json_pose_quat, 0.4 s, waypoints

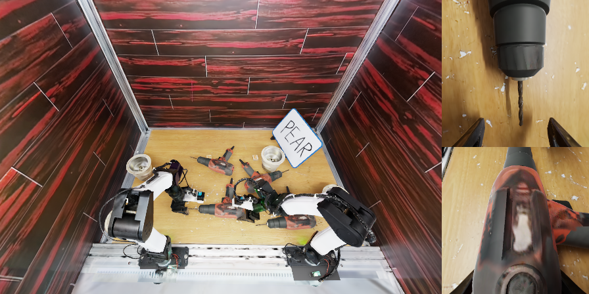R 182 -18 31, 2 74 -68, 100 -3 -1, 68. L 204 225 35, -14 -29 -95, -99 8 12, 64. Camera -134 62 897, 63 0 -78, 0 -100 -1
{"right": {"position": [0.182, -0.018, 0.031], "rotation": [0.281, -0.659, -0.636, -0.287], "gripper": 0.068}, "left": {"position": [0.204, 0.225, 0.035], "rotation": [0.154, 0.674, -0.720, 0.060], "gripper": 0.064}}

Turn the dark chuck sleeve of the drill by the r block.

{"right": {"gripper": 0.027}, "left": {"position": [0.193, 0.199, 0.034], "rotation": [0.253, 0.681, -0.687, 0.003], "gripper": 0.067}}
